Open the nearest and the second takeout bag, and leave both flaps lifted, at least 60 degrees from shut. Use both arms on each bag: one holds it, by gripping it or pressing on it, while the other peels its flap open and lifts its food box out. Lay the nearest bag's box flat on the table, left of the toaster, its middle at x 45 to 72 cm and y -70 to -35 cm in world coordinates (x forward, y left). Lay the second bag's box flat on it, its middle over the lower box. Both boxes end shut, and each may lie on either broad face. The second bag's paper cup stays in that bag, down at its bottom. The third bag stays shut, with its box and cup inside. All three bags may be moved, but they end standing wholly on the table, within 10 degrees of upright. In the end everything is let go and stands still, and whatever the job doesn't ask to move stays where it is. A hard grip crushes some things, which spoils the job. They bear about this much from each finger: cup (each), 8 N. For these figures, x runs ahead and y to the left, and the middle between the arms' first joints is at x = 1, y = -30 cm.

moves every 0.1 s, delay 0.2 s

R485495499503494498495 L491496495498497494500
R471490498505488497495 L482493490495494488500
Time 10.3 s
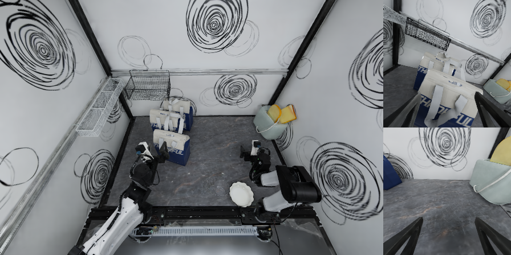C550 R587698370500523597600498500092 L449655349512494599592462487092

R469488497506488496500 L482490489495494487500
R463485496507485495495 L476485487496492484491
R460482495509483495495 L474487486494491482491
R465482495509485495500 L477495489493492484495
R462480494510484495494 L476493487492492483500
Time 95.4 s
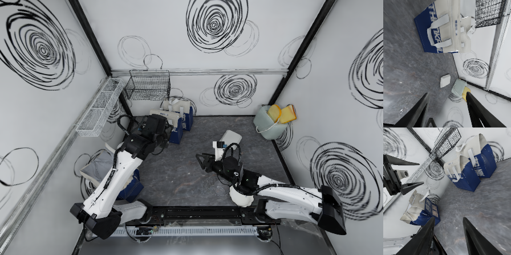C550 R501659334429523566562565544050 L464640355518565574531425558063

R464480495501498512500 L465498474493500511500
R455481492500497512500 L457498474493499512500
R465483494500498510500 L468497476495500510500
R466483493500498511500 L468497475495500510500
R464482492500498511500 L466497474494501511500
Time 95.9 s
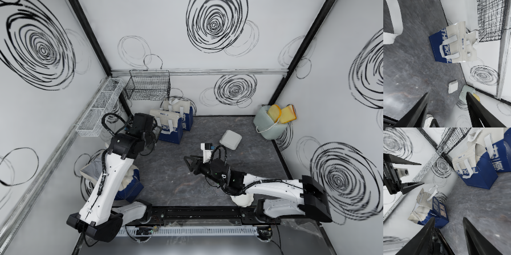C550 R486659331424519562555570546050 L449638350507571570538433564063

R455484490500496512500 L458497473493499512500
R465486492500497510500 L469496476495500510500
R465486492500497510500 L471497475494501510500
R463484491500497510500 L469498475494501511500
R454484488499496511500 L460497473493500512500
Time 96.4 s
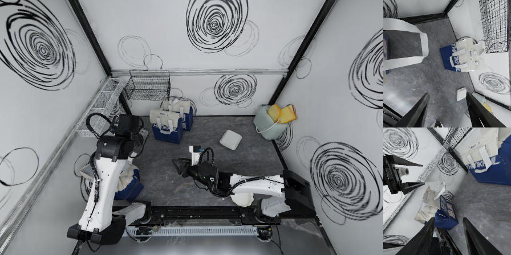C550 R473659327420514558547574548050 L436637345496575567544442568063

R464488490499497509500 L472497477495501510500
R465490491499497509500 L474496476495503510500
R463490491499497510500 L472496476494503510500
R455489488499496510500 L463496474494500512500
R465491489499496508500 L475496478495502509500
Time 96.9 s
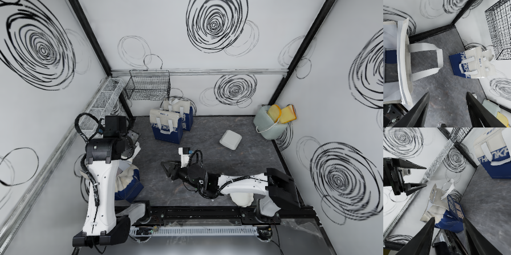C550 R459658324416509553539578549050 L422637340484577562548452573063

R467492492499497508500 L477497479494503510500
R469490495499497508500 L476496479495503510500
R466490496499497507500 L472495479495501510500
R469494494499496506500 L477495481496502509500
R479496494499497504500 L489495487497504506500
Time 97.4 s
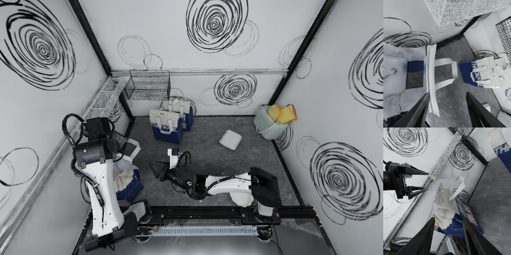C550 R446657322414503550532581549050 L407637334472578556551463578063

R481497497500497503500 L498495491499504504500
R482496499500498503500 L504495494500504502500
R481496500 L504495495
R483499501 L504495494
R485501502 L503495494
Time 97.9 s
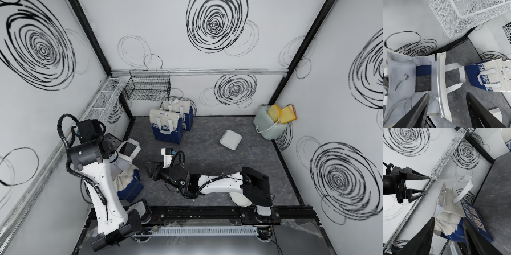C550 R439656322413501549528582549050 L402637332468578553554469578063

R485502502 L503495494
R486503503 L503497495
R486503503 L502499497
R489504502
R491504501
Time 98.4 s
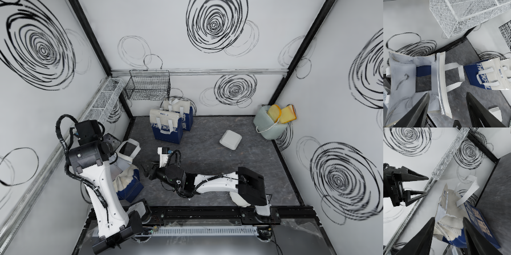C550 R435655323412499548526583550050 L403635330468577555555468577063

R493504500
R494504500
R494504500
R494504501
R495504500
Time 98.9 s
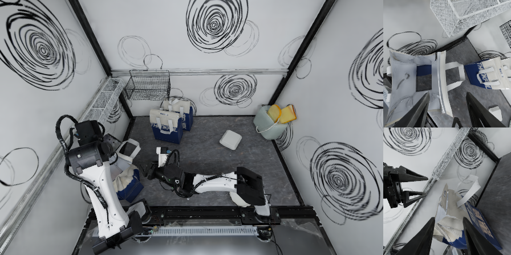C550 R433655323412499548526583550050 L403635330468577555555469577063

R497503500
hold
hold
hold
hold
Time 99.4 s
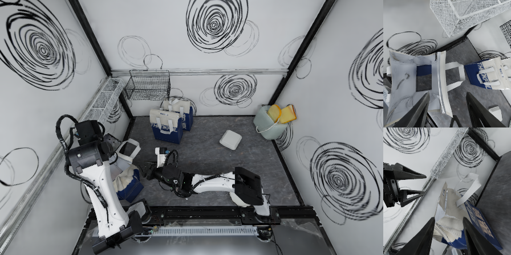C550 R432656323412500547527583550050 L403636330468578554555469577063

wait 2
R494497500506500496500
R489495501513501493500
R484494501519501490495
R484497501523501487495
R483501504520501488492
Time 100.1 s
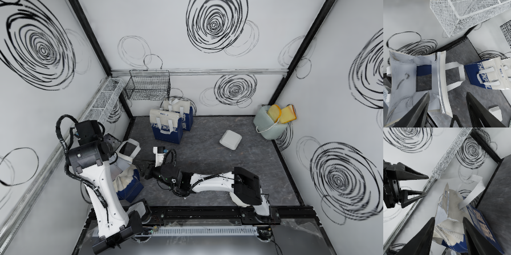C550 R430654324412499547528580554049 L403636330468578554555469577063

R482503506516501489495
R482505508510501492495
R484506508506501494500
R487506507504500495500
R493506505503500496500
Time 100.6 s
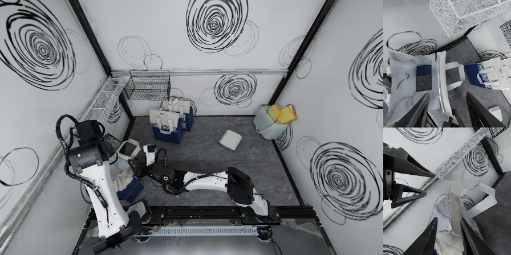C550 R422652325412498547534566567040 L403636330468578554555469577063

R494505506502500497500
R495504506502501497500
R493503507
R493504507502501497500
R493504507502501498500
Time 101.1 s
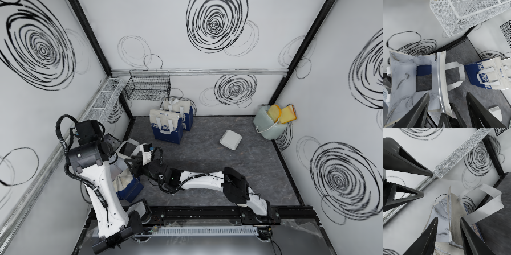C550 R418653327412499547535565568039 L403636330468578554555469577063

R495505507
R497505505501500498495
R499504504501500497495
R500502503502500498492
R500501502502500498492
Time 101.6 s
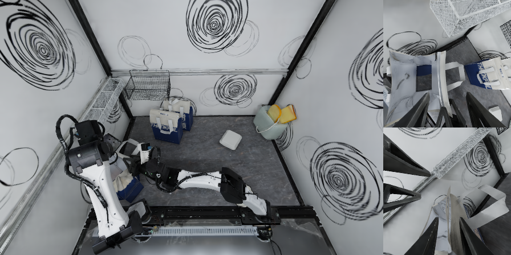C550 R416653328412499547536564568036 L403636330468578554555469577063

R500502502502500499492
R501502503502501499494
R501502502
R501502502
hold
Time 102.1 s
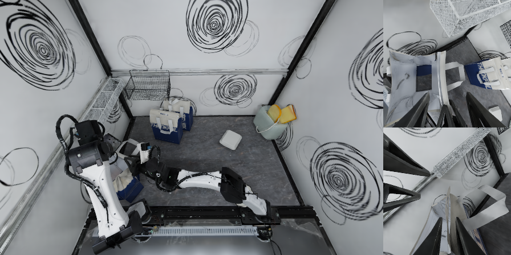C550 R416653328412500547536563568023 L403636330468578554555469577062

R500502501
hold
R500501501500500500495
R500500500500500500495
R501499500499500500492
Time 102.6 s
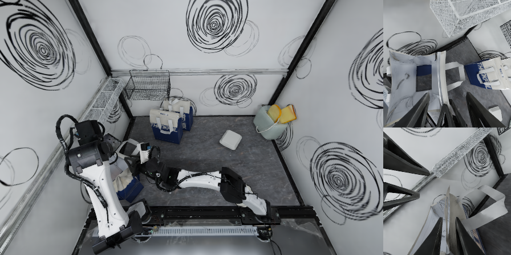C550 R415654329412500547537562569022 L403636330468578554555469577062

R500499500499500500492
R500499500500500500493
hold
hold
hold
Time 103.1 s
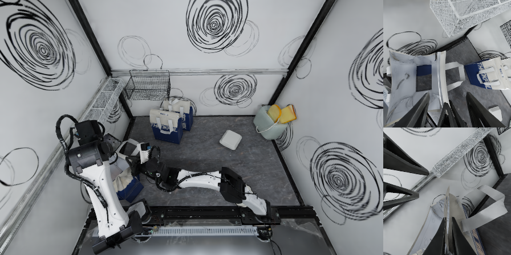C550 R415654329412500547537562569009 L403636330468578554555469577062

hold
hold
R500499500500500500495
R500499500500500500495
hold
hold
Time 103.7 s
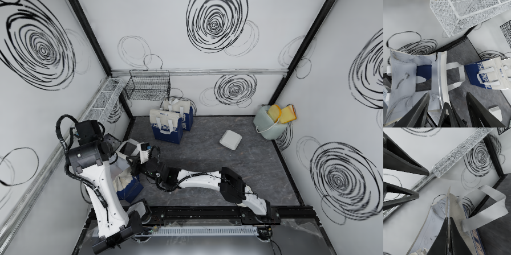C550 R415654329412500547537562569003 L403636330468578554555469577062

hold
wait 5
R501497503
R502494506
R504494514498496500500
R505494520498492501500
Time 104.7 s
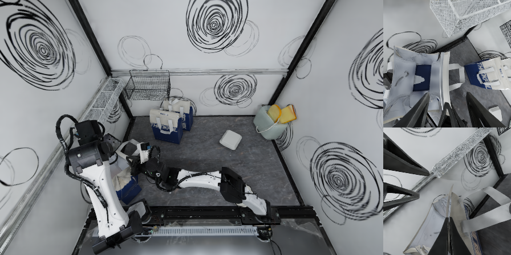C550 R416654329412500547537562569002 L403635330468578554555469577062

R506495523497489502500
R507495523496488502500
R506494518495486503500
R504493513495485503500
R503492511495484503500
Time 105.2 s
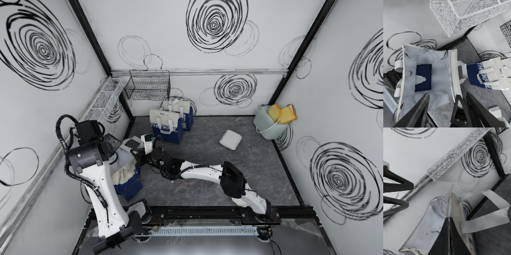C550 R418654340409502541533564570002 L403635330468578554555469577062

R502493512496484503500
R502496513496484503500
R501499512496485503500
R500501506496487502500
R499500502496488502500
